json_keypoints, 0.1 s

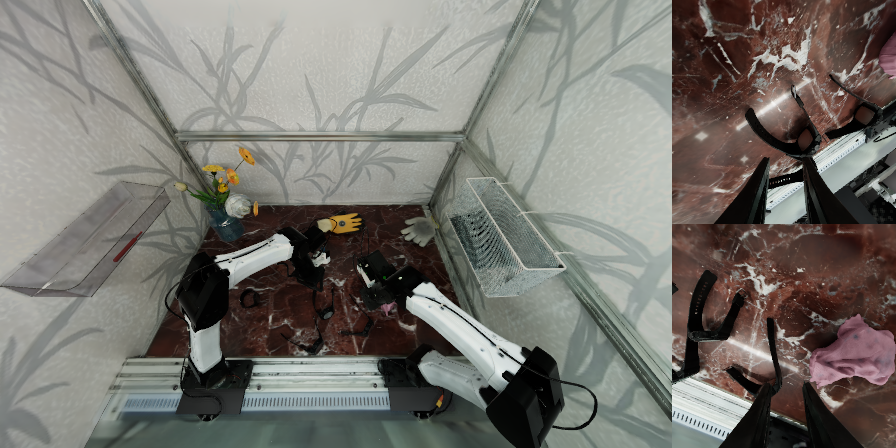R 198 -173 128, 25 14 -96, 43 -90 -2, 31. L 247 14 90, -24 -28 -93, -44 -82 36, 32. Camera -53 -58 800, 64 0 -77, 0 -100 0
{"right": {"points": [168.8, -189.9, 243.2, 187.4, -150.0, 128.6, 209.2, -196.4, 127.5]}, "left": {"points": [276.0, 46.8, 202.0, 235.5, -7.6, 99.7, 258.4, 34.7, 81.1]}}

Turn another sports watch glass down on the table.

{"right": {"points": [169.0, -189.9, 243.2, 187.3, -149.9, 128.6, 209.4, -196.5, 127.5]}, "left": {"points": [277.3, 22.2, 201.1, 228.7, -27.7, 100.1, 240.3, 19.7, 84.2]}}
